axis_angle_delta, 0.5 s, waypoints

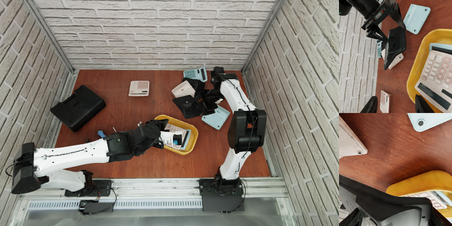R 359 -213 141, 5 43 -90, -90 -36 -22, 80. L 206 -50 240, 67 -55 -49, -62 -6 -78, 44. Camera -122 -48 911, 50 -2 -86, -1 -100 2

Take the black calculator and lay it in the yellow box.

right position: -4.5 3.0 2.5; rotation: 0.42 0.58 -0.70 25.7; gripper: 6.0
left position: 1.7 -3.9 -2.8; rotation: 0.60 -0.80 -0.10 48.5; gripper: 4.4
